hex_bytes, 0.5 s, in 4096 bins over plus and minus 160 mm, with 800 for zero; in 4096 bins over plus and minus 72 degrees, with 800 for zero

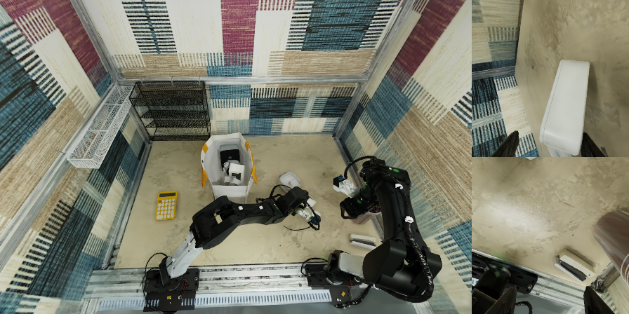R 423 716 308, 0 100 0, 89 0 45, 59. L 286 799 412, 66 51 55, -37 86 -35, 52. Camera 883, -1 78 63, 100 1 0

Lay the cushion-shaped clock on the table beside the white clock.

8008008008008008005A77DD87F7F98018037FC6DE
